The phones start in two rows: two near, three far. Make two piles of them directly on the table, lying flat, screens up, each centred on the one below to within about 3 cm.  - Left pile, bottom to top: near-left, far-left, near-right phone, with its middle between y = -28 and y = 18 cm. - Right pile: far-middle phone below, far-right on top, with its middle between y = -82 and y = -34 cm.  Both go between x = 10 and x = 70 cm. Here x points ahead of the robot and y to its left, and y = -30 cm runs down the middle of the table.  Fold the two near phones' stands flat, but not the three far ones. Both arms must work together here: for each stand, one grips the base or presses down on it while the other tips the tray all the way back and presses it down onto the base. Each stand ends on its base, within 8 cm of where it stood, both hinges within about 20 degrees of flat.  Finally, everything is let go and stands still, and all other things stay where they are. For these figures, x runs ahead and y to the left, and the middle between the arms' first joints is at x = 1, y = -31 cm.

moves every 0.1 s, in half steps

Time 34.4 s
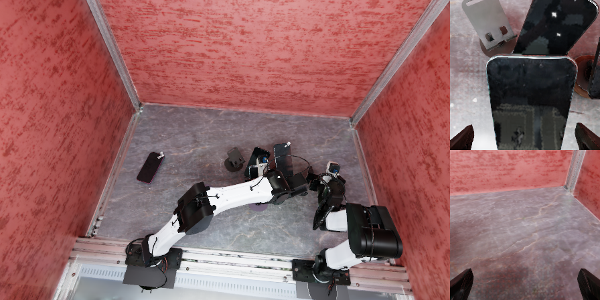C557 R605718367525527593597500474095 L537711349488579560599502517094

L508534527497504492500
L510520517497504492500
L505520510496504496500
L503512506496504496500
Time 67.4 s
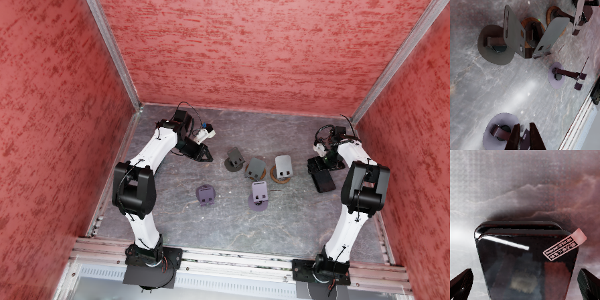C557 R610737374499600506598500518095 L491704368567574496560442444008

R501462508 L584538471489510465500
R503448510 L584538471491508469495
R501438508 L584536471494506472495
R501434506 L580536471494504476500
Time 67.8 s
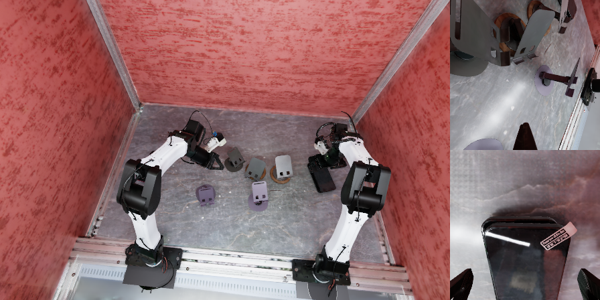C557 R610733375499600506598500518095 L503711362574566489550435443000

R479428492510500499500 L578538469496502482500
R458426478516500501500 L571542468497498486500
R439422465520502502500 L569544466497498488500
R425434464522502502500 L565544464497496490500
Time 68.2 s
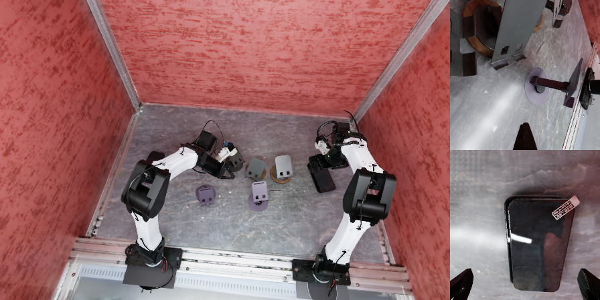C557 R606725370499600508598499518095 L513718356576564487547432443000

R417448471524504504500 L559544467499496492500
R417460473525506506500 L555550467499494494500
R443470487520508504500 L539538483502494496500
R443470491523508506494 L529538481502492498500
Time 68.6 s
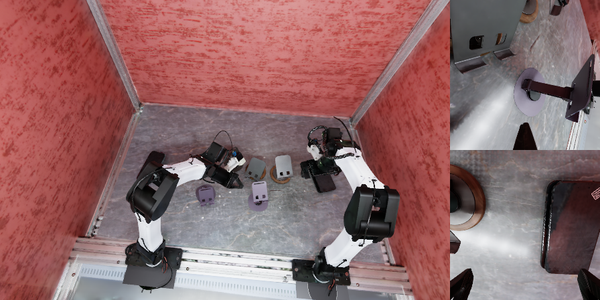C557 R594719362499599516598498519094 L522725349577562485545431444000

R439470489525508506494 L524536480504492496500
R424468474525508506500 L525544468502494498500
R441468487522506504500 L520532476
R443468491522508504500 L513516493502496496500
